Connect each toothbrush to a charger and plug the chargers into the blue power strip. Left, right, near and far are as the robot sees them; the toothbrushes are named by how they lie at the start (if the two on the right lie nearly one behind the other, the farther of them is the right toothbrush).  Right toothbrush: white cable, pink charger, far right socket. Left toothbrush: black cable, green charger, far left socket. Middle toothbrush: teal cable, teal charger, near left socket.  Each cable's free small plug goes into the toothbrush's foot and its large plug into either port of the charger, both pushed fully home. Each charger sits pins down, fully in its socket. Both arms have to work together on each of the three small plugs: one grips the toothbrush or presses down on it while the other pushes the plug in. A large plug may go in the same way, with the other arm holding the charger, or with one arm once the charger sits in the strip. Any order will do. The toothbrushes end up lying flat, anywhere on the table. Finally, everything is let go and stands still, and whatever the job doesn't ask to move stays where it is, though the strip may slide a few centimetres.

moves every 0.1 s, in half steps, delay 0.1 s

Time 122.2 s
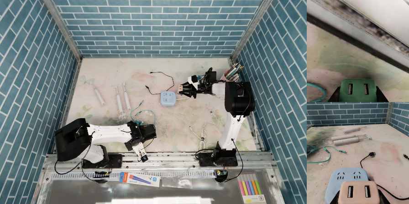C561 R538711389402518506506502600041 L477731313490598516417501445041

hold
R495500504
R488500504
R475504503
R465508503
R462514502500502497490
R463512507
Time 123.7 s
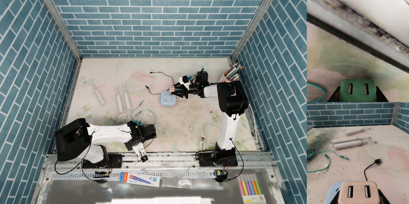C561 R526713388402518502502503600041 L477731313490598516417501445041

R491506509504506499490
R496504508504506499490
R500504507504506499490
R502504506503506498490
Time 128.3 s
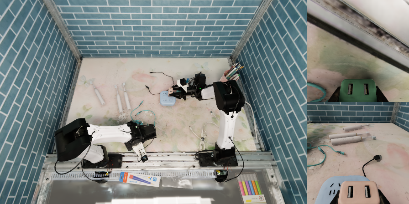C561 R524719389402519503503499600041 L477731313490598516417501445041

R526642474447526467490
R526640474447526467490
R532666465436530460490
R530656466440528462490
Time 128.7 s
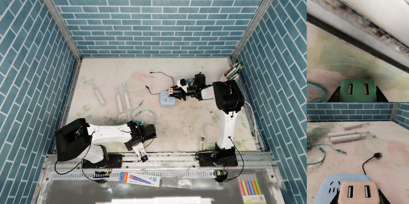C561 R524720389402520504504500600041 L477731313490598516417501445041

R530654466442528460490
R530654466442528460490
R530654466442528460490
R530654466442528460490
R530654466442528460490
R530654466442528460490
R530654466442528460490
R530654466442528460490
R530654466442528460490
R530654466442528460490
R530654466442528460490
R530654466442528460490
R500500500500500500490
hold
R498498501
hold
R500500503497502500514
R501500502497502500511
R501500502497502500510
R500488500
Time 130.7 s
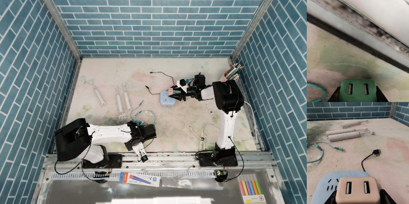C561 R525723390403522505506503600052 L477731313490598516417501445041

R498476501
R498476501505496504500
R498476501505496504500
R498476501505496504500
R513472501504496502500 L500482497
R527466500504498502500 L499462498
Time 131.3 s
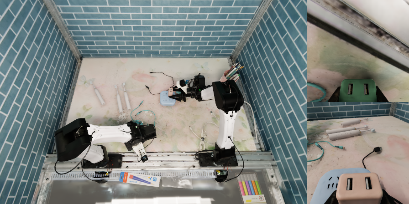C561 R525723389403522505506505600052 L477731313490598516417501445041

R544452500507498503500 L504452505499496491490
R554444500508498501500 L507444517501492484490
R546438499508498501500 L515442534502484472490
R534438493508496501500 L520444545500480466490
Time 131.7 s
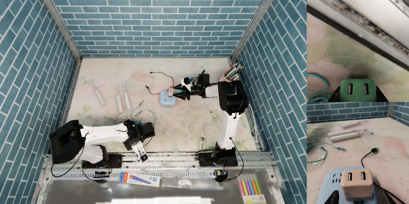C561 R531717390403522506507505600052 L477727313496599514419504442041

R522454489502496496500 L529438561498480460490
R516468491499498491500 L539434571497482455490
R511482492499500491500 L538444556502490464490
R510496493496502484500 L544444557502494464490
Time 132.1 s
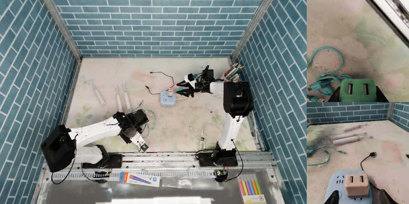C561 R534710389403523505506505600052 L478721321511599511430515430041

R510504497494506475500 L546440563500492463490
R511504502495506476500 L541440567500490466490
R514504502496508474506 L545440573500490463490
R520506503495510469506 L545442573496490461490
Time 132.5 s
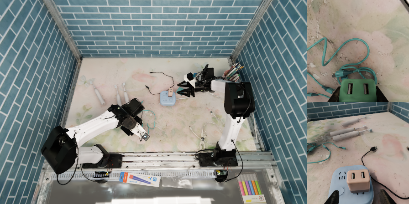C561 R536711389405531505509509599052 L482715329525596509439523425041

R517506503497508472500 L538448564497492465490
R519506506496508471500 L543442570498490462490
R522508506494510467500 L547440575495490459490
R520508508497508472500 L541448567497492465490
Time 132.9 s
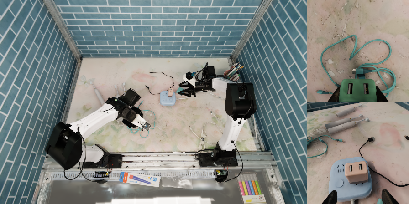C561 R538713389410543508515513598056 L486711338539592507449528419040

R524506505496510471505 L543448573495490462490
R526508506494512467505 L545448576492488459490
R521504505496508474500 L536452568494490465490
R523504508496510471500 L539452575494488460490
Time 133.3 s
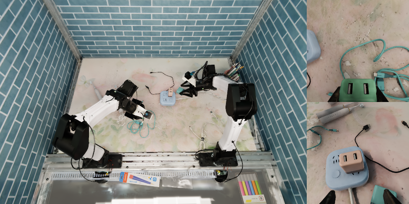C561 R542715390417555510521515597061 L490707347553585504459529413040

R525506507494514467500 L543452577490486458490
R527508507492516464500 L548456594485484452490
R529506509492518461500 L549460603483484448490
R530506511491518460500 L549462603480484448490
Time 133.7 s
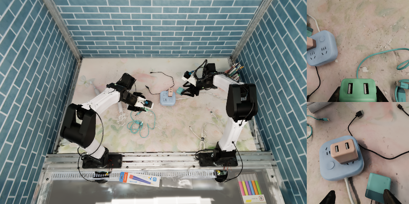C561 R545717391426567512530515594061 L494706358566575501472527408040

R530508508491520460500 L549462603480486448490
R532508507491520460500 L548464601479488446490
R533508505491522460500 L548464601479488446490
R535506507492522459500 L543468597476490446490
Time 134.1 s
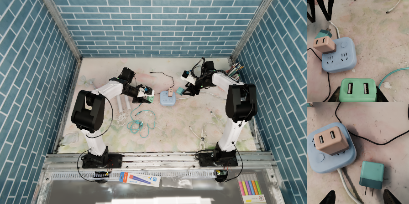C561 R549720392441579514540515590061 L500707372581558498485518403040

R533504508495522459500 L541466591477492448490
R527500507498516470500 L530462569485496459490
R525498507498516470500 L523462560484496460490
R524496510499518468500 L521462556484498460490
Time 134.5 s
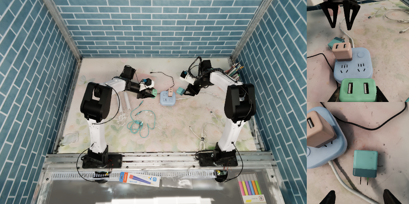C561 R553723392456588514551511585061 L505708383591540495493505400041

R519494509500514473500 L515468551488498467490
R515498507501512477500 L516476543489500471490
R516504506500512480500 L520474535493500473490
R514502505500508483500 L517474530498500480490
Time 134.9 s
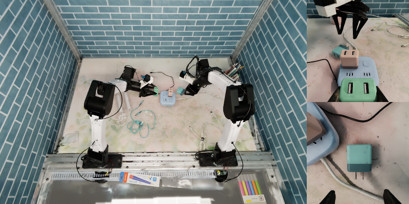C561 R555723393467593516557507582061 L508709387596527494495495400041

R509506506501506487500 L515482521501502484490
R506510505501502492500 L515490514503502490490
R505516506503500493500 L517496510504502495490
R504520505501500494500 L517502510
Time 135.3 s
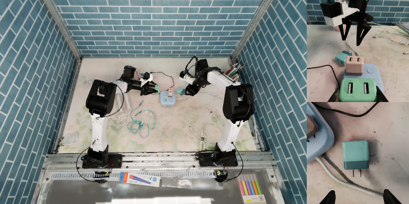C561 R557724393471594516560505580061 L509707390598520494495494400041

R502526503 L519506509
R504528502 L516504508
R504528499 L511502512
R503526498 L507496513506498498490
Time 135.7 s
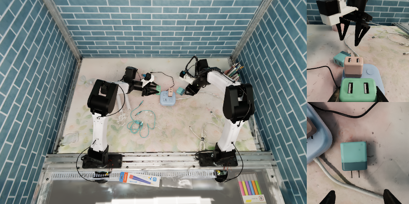C561 R557724393471594517560504580061 L511709389598519493494493400041

R503526498 L504496512506498498490
R503526498498498494500 L504498512
R503522498 L504498512
R502514499 L505496511
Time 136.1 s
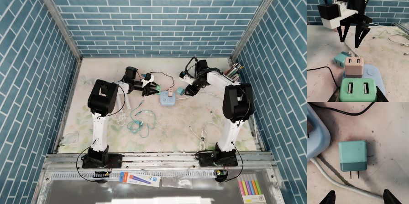C561 R557726393472595517560503580061 L511709390598519493494494400041

R500504500 L504496509
L504494509
L503494508
L500496507
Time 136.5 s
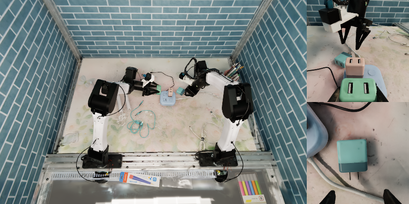C561 R557727393473595517560503580061 L512709390598518493494495400041

L501498504
hold
hold
hold
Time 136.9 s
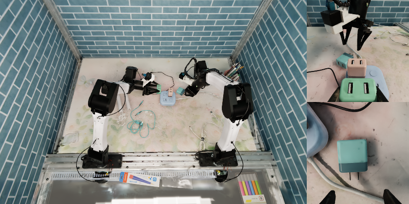C561 R557727393474595517560503580061 L512708391598519494494496400041

hold
R486506505 L524502500
R474510509501498502500 L543504498
R473510510 L545506497
R473512517502500503500 L542504500500502500490
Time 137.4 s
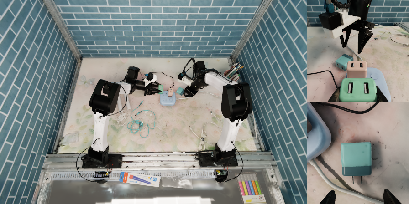C561 R555729393473595516558503581061 L516709390598519493494495400041

R476510522504502505500 L533500505
R479510525504504505500 L530500508
R477504526505504504500 L525500507503498500490
R480498527506504505500 L521502505
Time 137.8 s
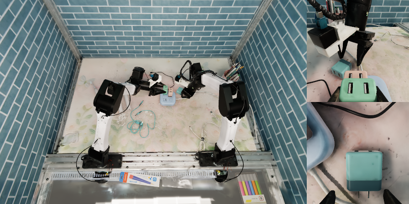C561 R552733393473595514557504582061 L522710390598519492493495400041

R483496527506504505500 L514500502
R487500527505506504500 L507500503
R488502524505506504500
R486504522504504505500
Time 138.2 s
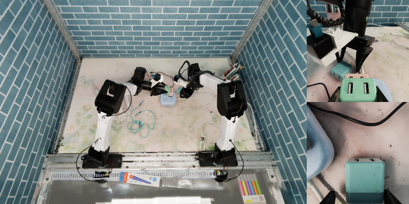C561 R550734394473595515556503583061 L524710390598520492493496400041

R490500520505504504500
R494496519502506503500
R493492517502506503500
R494490516502504503500
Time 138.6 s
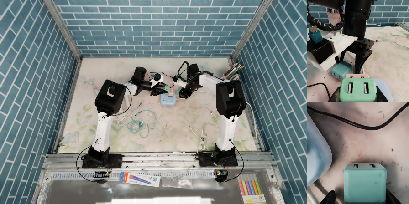C561 R549736395472595515556503582061 L524710390598519493493496400041

R494490516502504503500
R496490515502504503460
R497492512502504503460
R498496504501502502460
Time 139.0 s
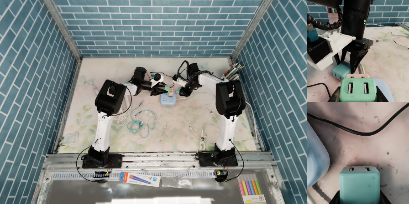C561 R549735397472595516557503582042 L524710391598519493493496400041

R498498501501502502460
R498498501501500502460
R498498501501500502460
hold
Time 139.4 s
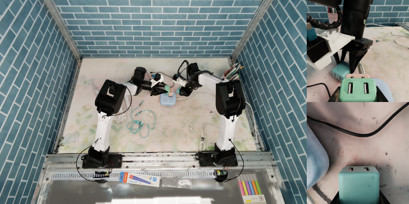C561 R549735397472595517558503581041 L524710391598519493493496400041

hold
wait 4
L501506502
L502514503498502501490
L502522503
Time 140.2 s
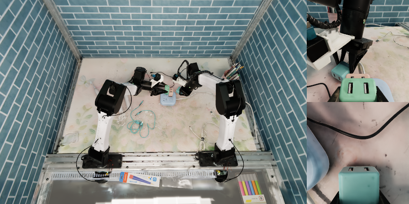C561 R548735397471594517558503581041 L524710391598519493493496400041

L502524503
L502524499
L502520499
L500512500
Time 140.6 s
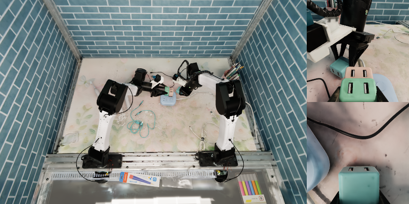C561 R548735397471594517558503581041 L524715391598520492493494400041

L499510498
L499516498500500503490
L498522497498500504490
L498528497495498506490
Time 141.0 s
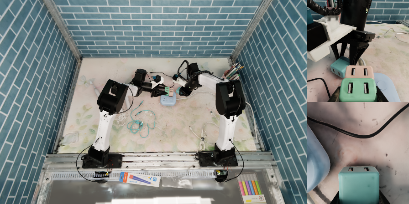C561 R548735397471594517558503581041 L525715391598520492493495400041

L495530496494498505490
L498528497494498505490
L496528495494498505490
L495528496492498506490
L495528496492498506490
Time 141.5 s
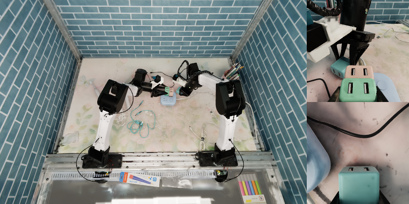C561 R548735397471594517558503581041 L525715391598519492493496400041

L495528496492498506490
L495528496492498506490
L495528496492498506490
L496528495492498506490
L496526495492498506490
L496526495492498506490
L496526495492498506490
